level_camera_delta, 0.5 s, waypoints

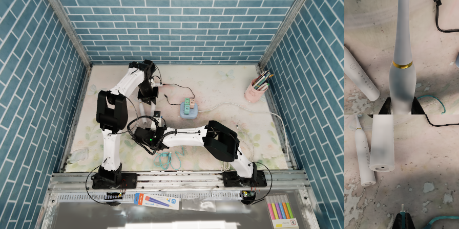R -74 869 404, -6 70 71, 99 10 -1, 4. L -94 834 538, 21 98 -8, 98 -21 -2, 23. Camera 930, 1 87 49, 100 -1 0

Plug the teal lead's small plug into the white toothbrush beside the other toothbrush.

R492466512509499505496 L505485501501500496477
